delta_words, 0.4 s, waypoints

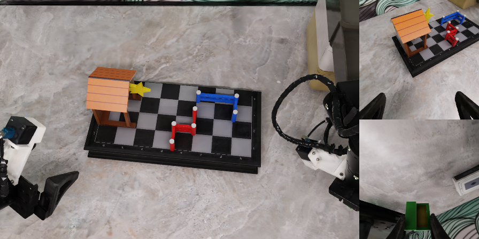R 307 639 210, 28 96 -9, 65 -12 75, 31. L -220 583 255, 48 56 68, 81 1 -58, 92. Camera 731, -1 87 50, 100 1 0

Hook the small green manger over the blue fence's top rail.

R left 71 up 35 away 36 tipaway 26 cw 17 tipleft 11 close 31 L left 1 down 1 tipaway 0 open 1
